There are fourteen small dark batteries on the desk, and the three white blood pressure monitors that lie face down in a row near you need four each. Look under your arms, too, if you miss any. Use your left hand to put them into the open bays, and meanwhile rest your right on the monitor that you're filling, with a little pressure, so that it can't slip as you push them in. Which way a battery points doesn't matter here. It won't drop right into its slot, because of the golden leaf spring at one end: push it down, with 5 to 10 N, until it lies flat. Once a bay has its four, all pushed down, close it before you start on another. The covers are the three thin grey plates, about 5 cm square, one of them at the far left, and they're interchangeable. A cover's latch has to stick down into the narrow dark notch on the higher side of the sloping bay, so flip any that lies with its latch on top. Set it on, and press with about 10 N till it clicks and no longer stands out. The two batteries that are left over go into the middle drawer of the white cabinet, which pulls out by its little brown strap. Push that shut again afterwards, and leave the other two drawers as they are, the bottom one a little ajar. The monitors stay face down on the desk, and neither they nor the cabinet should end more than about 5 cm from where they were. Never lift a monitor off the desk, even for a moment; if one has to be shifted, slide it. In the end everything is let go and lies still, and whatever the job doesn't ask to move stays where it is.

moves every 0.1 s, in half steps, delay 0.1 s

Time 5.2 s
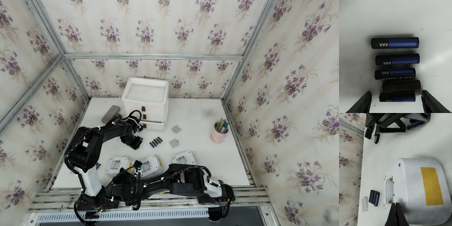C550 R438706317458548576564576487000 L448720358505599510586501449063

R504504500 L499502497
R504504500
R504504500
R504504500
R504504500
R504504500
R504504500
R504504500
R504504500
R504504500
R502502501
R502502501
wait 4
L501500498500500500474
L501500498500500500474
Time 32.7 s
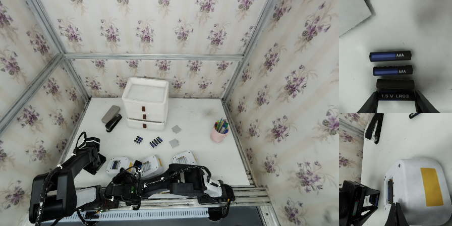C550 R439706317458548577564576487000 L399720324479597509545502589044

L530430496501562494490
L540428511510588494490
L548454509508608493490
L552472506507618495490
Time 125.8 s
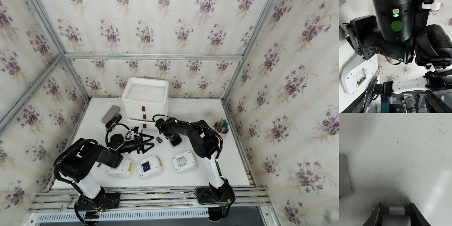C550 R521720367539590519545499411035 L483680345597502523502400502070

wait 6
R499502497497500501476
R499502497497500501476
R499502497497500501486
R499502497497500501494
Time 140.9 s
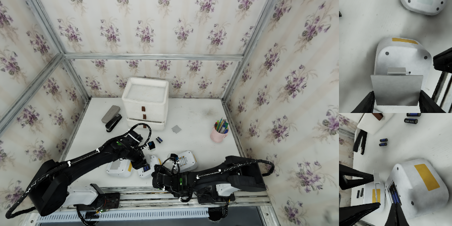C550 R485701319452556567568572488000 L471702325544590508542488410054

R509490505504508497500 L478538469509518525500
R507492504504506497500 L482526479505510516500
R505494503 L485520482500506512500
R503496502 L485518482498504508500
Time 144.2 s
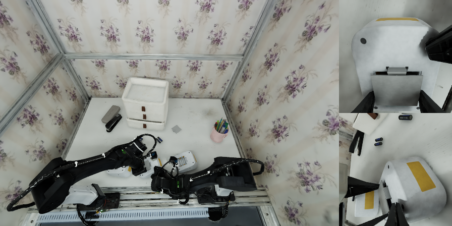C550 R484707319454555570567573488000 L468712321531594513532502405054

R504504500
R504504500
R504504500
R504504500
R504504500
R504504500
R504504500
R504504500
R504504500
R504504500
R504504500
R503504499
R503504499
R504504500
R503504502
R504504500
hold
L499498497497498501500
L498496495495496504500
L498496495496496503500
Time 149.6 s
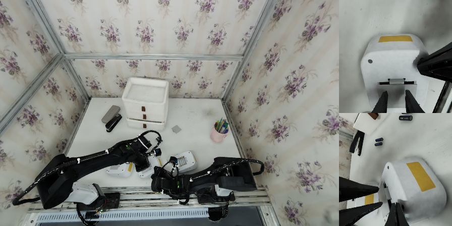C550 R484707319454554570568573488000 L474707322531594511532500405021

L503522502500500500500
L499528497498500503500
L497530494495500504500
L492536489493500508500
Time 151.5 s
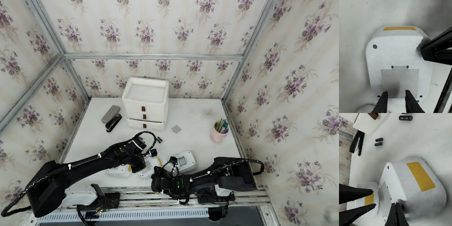C550 R484707319454554570568573488000 L469707321533593514533503406021

L502524497
L503520499
L500522496497502501500
L498526492495502504500
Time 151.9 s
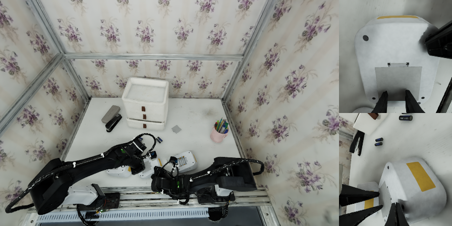C550 R484707319454554570568573488000 L468711320531594512533501406021

L495530488493502505500
L493526487493502505500
L492520489494502503500
L492520489494502503500
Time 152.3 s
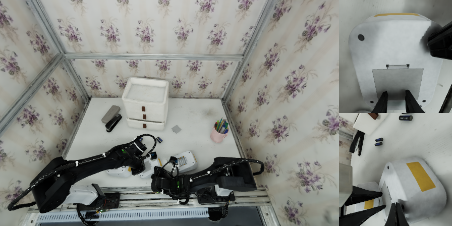C550 R484707319454554570568573488000 L468713320530595511532501405021

L492520489494502503500
L492520489494502503500
L492520489494502503500
L492520489494502503500
L492520489494502503500
R490466506504504509500 L493500492496500503500
R480430512507508520500 L492478493
R499418513510508510500 L496454511497494501500
R519406515513510505500 L501432531499490502500
R562404521520514497500 L529420583504480497540
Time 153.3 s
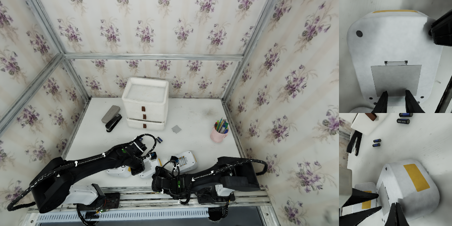C550 R486706319456556570570570488000 L467712319529595510532500405021

R593404527525516491500 L543426623504470497540
R624420533531518485500 L549450646499462502522
R644442533533518477500 L548464648496460503500
R649456533533518475500 L549470649497460501500
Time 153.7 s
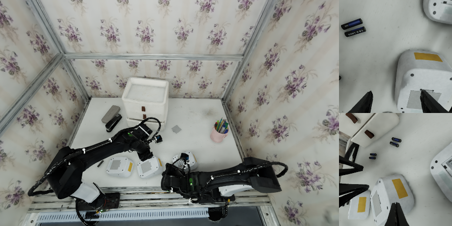C550 R504698320466557575578561489000 L476700340529594517545502411060

R644454533534518476500 L552474648500460500500
R620456531532516484500 L546504627502464497500
R603462528530514487500 L535534602502470497500
R575492521520510484500 L514568561501478498500
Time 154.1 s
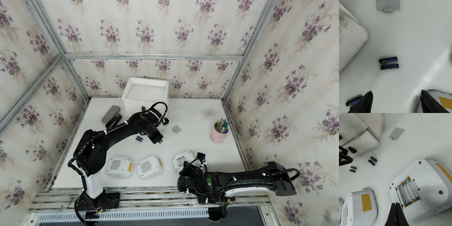C550 R525697322477555580586549490000 L486698362528593523559502419060

R555516512512506482500 L508582543501484498500
R525508512512504491500 L499576522500488500500
R500488512511504504500 L490574506496490503500
R480470512514502517500 L489548503496492503500
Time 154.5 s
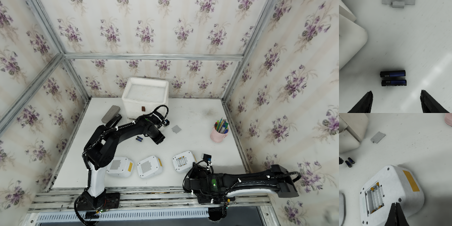C550 R539703323489556582594533490000 L488712367525594522565501424060

R473464512513502521500 L493524508
R471464511512502523500 L498506512
R471464511512502523500 L496502511
R474464510512504523500 L495504509
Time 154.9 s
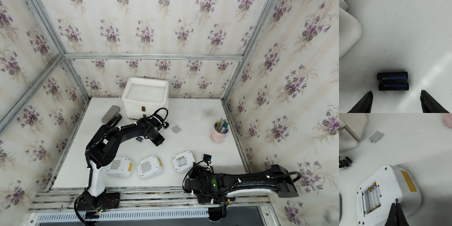C550 R540703323490556582594532490000 L487716366524595522566501425060

R475468509510504519500 L495504509
R478474506507502516500 L497512510502498501500
R482482504504502514500 L499520511503498499500
R490490501502500508500 L499526506
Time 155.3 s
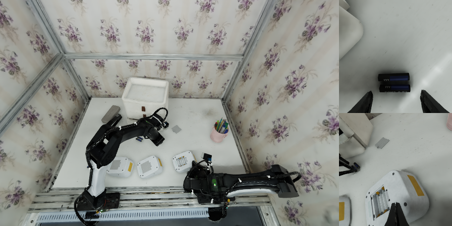C550 R537700324487551585592538491000 L487717367524595522567501426060

R496496500 L496530500500500500500
L495524497
L497514498
L498506499
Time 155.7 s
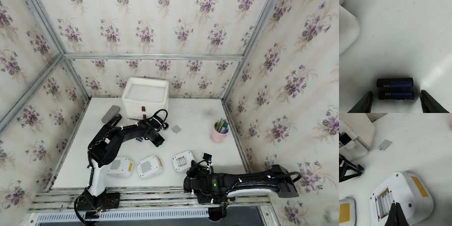C550 R537699325486550586591541491000 L487720367524594522567501426060

L498504499
L497504498
L495504497
L495504497
L497504498
L497504498
L497504496
L497504496
L497504496
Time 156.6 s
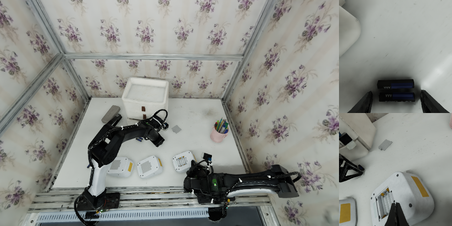C550 R536699325486550586591541491000 L487720368524594523567501426060

L497504496
R495516497499502502500 L497504496499500502477
R489532496497504505500 L497504496497500501477
R493538496 L506476501502500497486
R495540497498502503500 L518446505505502491493
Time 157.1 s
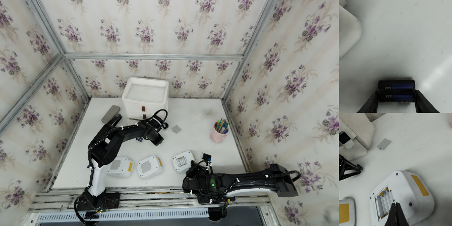C550 R536700325487550585591541490000 L487720368524594524567501426044

R501536498 L526432490504508493493
R501532498 L538418473504514493493
R504530497501500498500 L568406440507526492490
R508530498 L598398415509534489490
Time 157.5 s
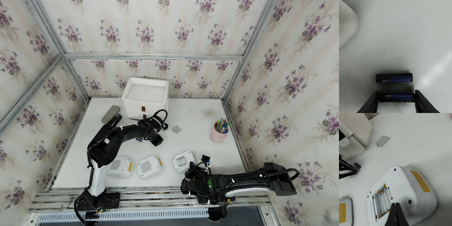C550 R535704324487550585590542489000 L487719365522595521566501425044

R510524499 L617402394510542487490
R509518500 L616410386507542488490
R507512499 L610418390507540488490
R509512500 L609418391507538488490
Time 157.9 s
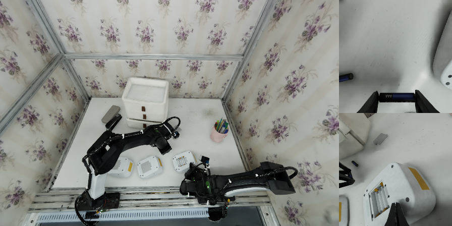C550 R535706324488551585590541488000 L500713349526595516551501414044

R509512500 L601420405508534486490
R511512501 L593422419507528483490
R509508500 L562458450505520491490
R506506501 L535494469501512498490
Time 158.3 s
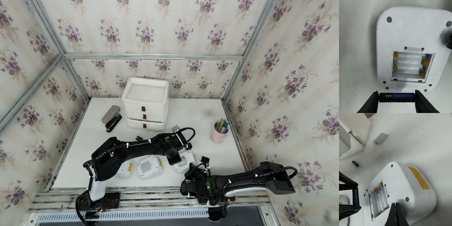C550 R535707324487550585590543489000 L515708330530595510531501405044

R506506501 L517500491
R506506501 L515498497
R505506498 L517486498
R505506498498500495500 L519480499503504495490
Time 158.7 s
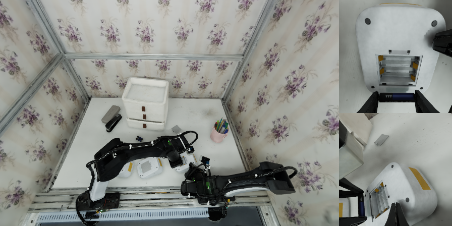C550 R535707324486549586589544489000 L516710327528595509529500404044

R505506498498500495500 L519478499503504495490
R505506498498500495500 L519478499504504493490
R505504498 L518480501504502493490
R505504498 L514484503503502495490
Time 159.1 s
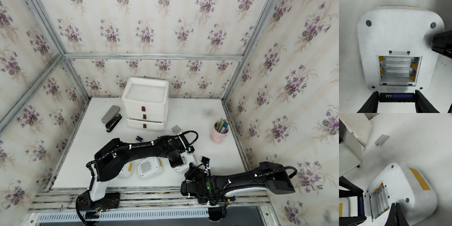C550 R535707324487549586589543489000 L517710328529595509529500404044

R505504498 L512486502
R505504498 L508488502
R505504498 L503496499
R505504498
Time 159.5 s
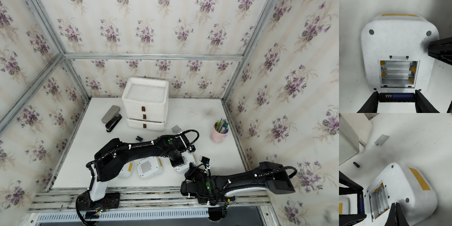C550 R535707324487549586589543489000 L518708328530595510528501404044

R505504498
R504504497 L509508500502502497490
R504504497 L516518500501504494490
R505504498 L516528500500504496490
R505504498 L508538498497502501490
R505504498 L500540496
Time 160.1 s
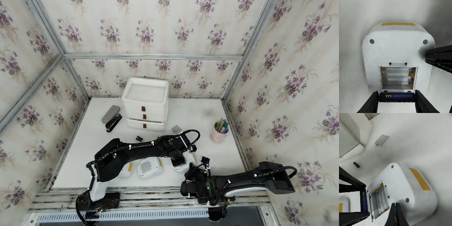C550 R535707324487549586589543489000 L521708329534593511527502404044

R504504497 L495534493495502504490
R504504497 L495524493
R505504498 L497520494
R505504498 L493520492
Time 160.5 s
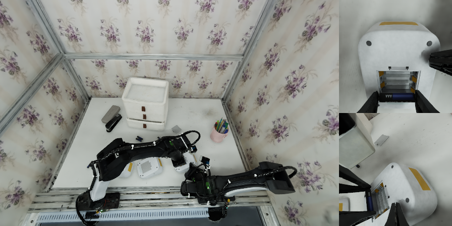C550 R535707324487549586589544489000 L521710329533594511527502404044

R505504498 L492520493
R504504497 L492518493
R504504497 L496514495
R504504497 L497510496
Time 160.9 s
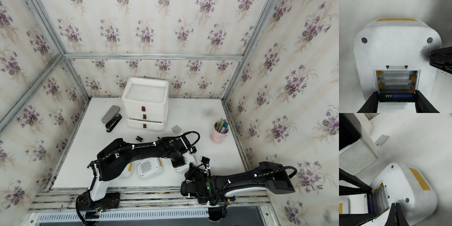C550 R535707324487549586589544489000 L521712328533594510526501403044

R505504498 L498504499
R505504498
R505504498
R504504497
R504504497 L500500500500498500514
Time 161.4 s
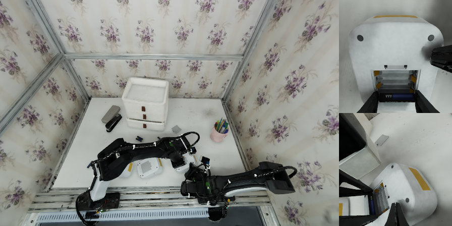C550 R535707324487549586589544489000 L520713328532594509526500403044

R505504498 L500500500500498500506
R505504498
R505504498
R504504497
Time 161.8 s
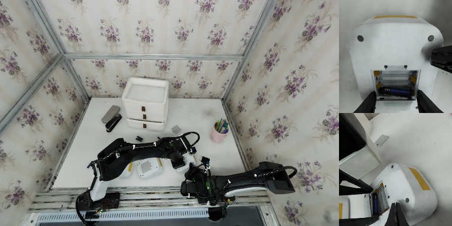C550 R535707324487549586589544489000 L520712328532594509526500403050

R504504497
R504504497
R505504498 L488472498502500501500
R505504498 L477444496
R505504498 L477444496
R504504497 L485446498
R504504497 L497460501505502496470
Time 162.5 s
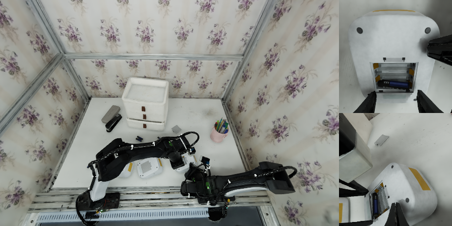C550 R535707324487549586589544489000 L519711327531595508526500403050

R504504497 L505476503505502496470
R505504498 L510494503505502496483
R505504498 L512508502
R505504498 L510508503
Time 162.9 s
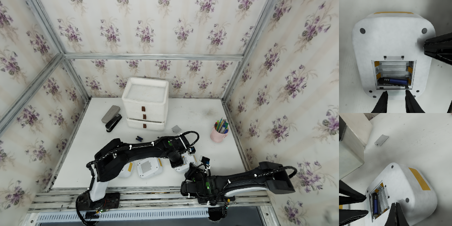C550 R535707324487549586589544489000 L519710327531595509526500403020

R504504497 L505508503
R504504497 L503504504
R504504497 L502502505
R505504498 L500502504
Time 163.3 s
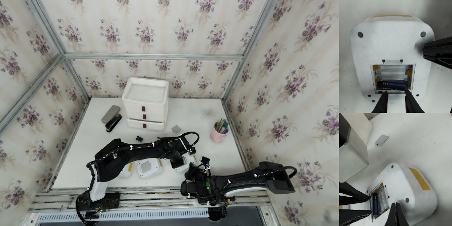C550 R535707324487549586589544489000 L520710327533594509525500403020

R505504498 L500502504
R505504498 L502506505
R504504497 L504512505
R504504497 L505518503501500503500
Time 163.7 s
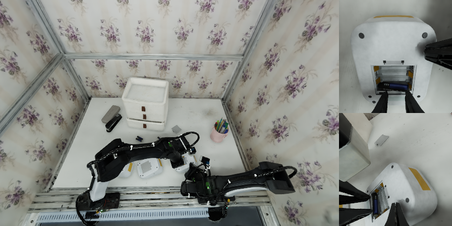C550 R535707324487549586589544489000 L520711327533594510526501403020

R504504497 L503520502499500502500
R505504498 L501524498498500503500
R505504498 L499534497497502505500
R504504497 L497542496496502507500
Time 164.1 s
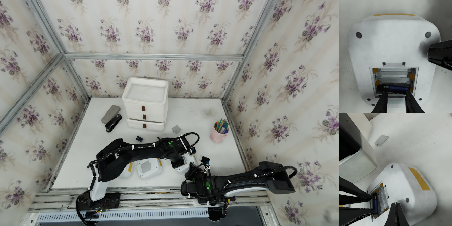C550 R535707324487549586589543489000 L520712327532594510526501403020

R504504497 L494548494495500509500
R504504497 L492540493497500510500
R504504497 L492538493497500510500
R503504499 L492538493497502510500
R503504499 L492538493495502509500
R504504497 L492538493495502509500
R502504497 L492538493495500509500
R502504497 L492538493497500510500
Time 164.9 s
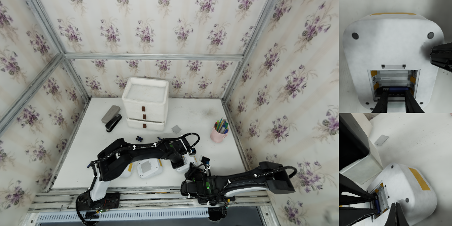C550 R535707324487549586590543489000 L520714327532594509526501403020

R503504499 L491538495497500510500
R503504499 L499500497499502502500
R503504499 L505462498500502496500
R501506498 L496444516502496492500
R501504498 L484426532505490491500
R501504498 L463428573508476486540
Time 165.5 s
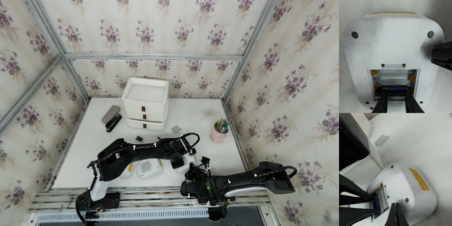C550 R535707324487549586590543489000 L520714327532594509526501403020

R501504498 L443432615511466481540
R501504498 L423456642512458479523
R501504498 L414478645511456481500
R501504498 L420488639510458483500
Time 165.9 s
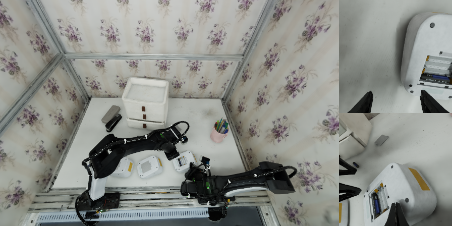C550 R535707324487549586590543489000 L509709344534592518542502409060

R501504498 L426486635512460482500
R501504498 L440488624512464482500
R501504498 L444500608511468485500
R501504498 L457526565502476492500
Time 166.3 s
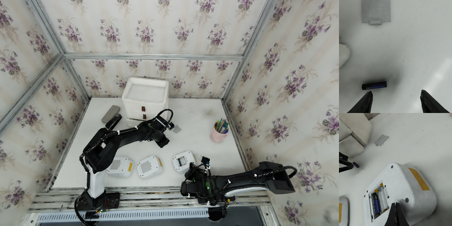C550 R535707324487549586590543489000 L496710365534589530561503421060

R501504498 L466548529497482498500
R501504498 L482538508496488500500
R501504498 L493518505498494499500
R501504498 L500496512502496497500
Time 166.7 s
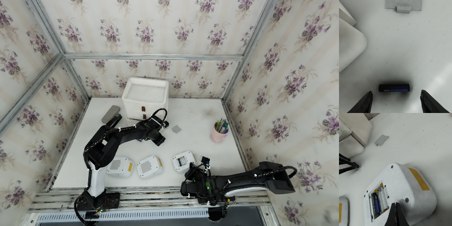C550 R535707324487549586590543489000 L490717369531590530568502426060

R501504498 L502488513503496495500
R501504498 L500490512502496497500
R501504498 L500490512
R501504498 L500500512
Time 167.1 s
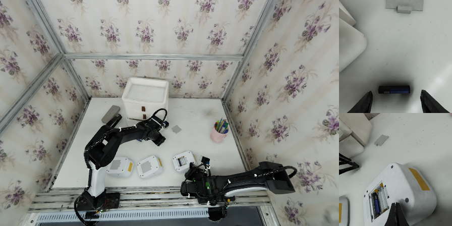C550 R535707324487549586590543489000 L490717369531590531568501427060

R501504498 L502508513505498496500
R501504498 L502518508
R501504498 L499528502500500500500
R501504498 L497526498
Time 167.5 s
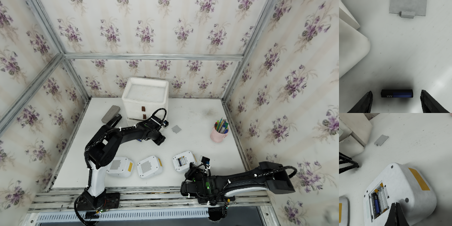C550 R535707324487549586590543489000 L491717371533589533569502428060

R501504498 L498518499
R501504498 L498506499
R501504498
R501504498
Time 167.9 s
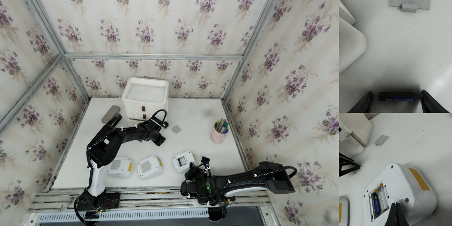C550 R535707324487549586590543489000 L490720371532589532569501428060

R501504498
R501504498
R501504498
R501504498
R501504498
R501504498
R501504498
R501504498 L498502499500500500476
R501504498 L500502500500500500476
R501504498 L498502499500500500487
R501504498 L499502497500500500493
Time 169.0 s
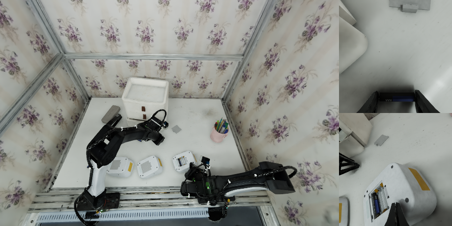C550 R535707324487549586590543489000 L490720371532589532569501428044

R501504498 L499502497500500500493
R501504498 L499502497499500502493
R501504498 L503484479495506504490
R501504498 L507466458491510509490
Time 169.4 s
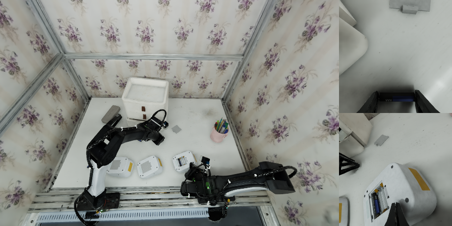C550 R535707324487549586590543489000 L490720371533589533569501428044

R501504498 L538454420490524510490
R501504498 L564442389490534513490
R501504498 L593434371495544509490
R501504498 L602428371499546506490
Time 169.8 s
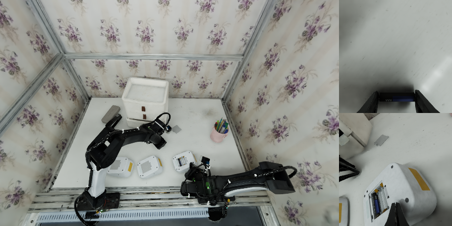C550 R535707324487549586590543489000 L495719359529593523561500421044

R501504498 L597426380500544504490
R501504498 L597428385501544503490
R501504498 L589436399502538501490
R499504497 L584446407503536499490
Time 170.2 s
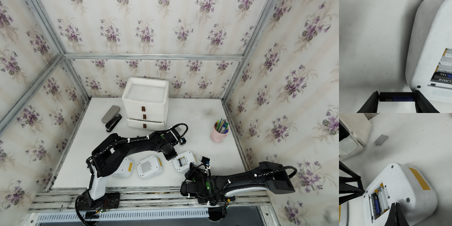C550 R536707324487549586590542489000 L509715341529594514543501410044

R499504497 L564468435502528501490
R499504497 L547488462500520500490
L522500485499510502490
R501504498 L509498496
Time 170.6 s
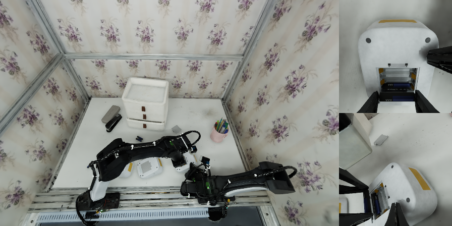C550 R536707324487549586590542489000 L521710328532594510527501404044

L511486497
L513482498
L513482498502504497490
L513484498
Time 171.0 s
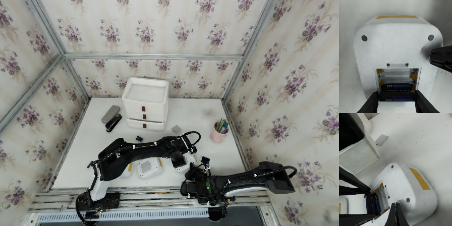C550 R536707324487549586590542489000 L521711328531595510527501404044

L511494497
L512504500
L509512500
R501504498 L507518499
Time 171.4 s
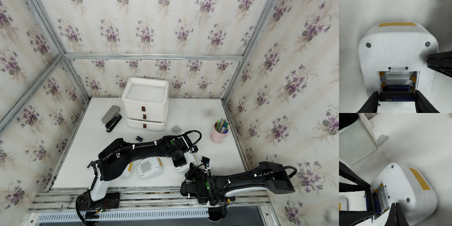C550 R536707324487549586590542489000 L522710329532594510526502403044

L505514498
L504508500
R501504498 L506504501
L504504500
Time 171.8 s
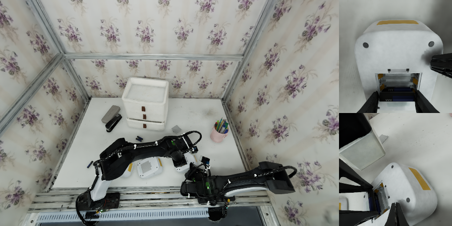C550 R536707324487549586590542489000 L522711329531595510526501403044

L505504498
R501504498 L505504498
L503506499
R501504498 L501506498
L499508497
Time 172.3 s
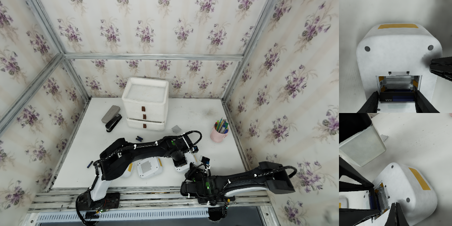C550 R536707324487549586590542489000 L523711329532594510526502403044

L496508495
L495508497
R501504498 L495506497
hold
